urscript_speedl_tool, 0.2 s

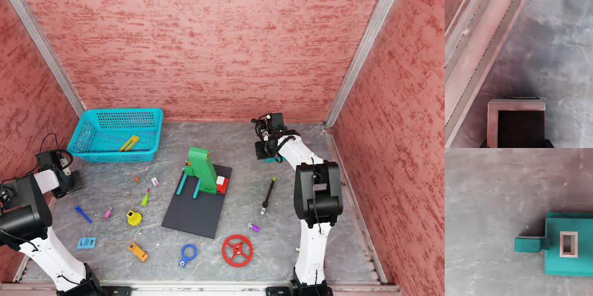R 169 796 623, -13 88 46, 98 3 22, 40. L -571 859 508, -23 87 45, 89 0 45, 33. Camera 882, 1 78 63, 100 -1 0

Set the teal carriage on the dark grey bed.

speedl(in_tool([-0.003, -0.002, -0.003, 0.00, 0.00, -0.01]), a=5) # right
rq_move(150) # right
speedl(in_tool([0.000, 0.000, 0.000, 0.00, 0.00, 0.00]), a=5) # left
rq_move(181) # left
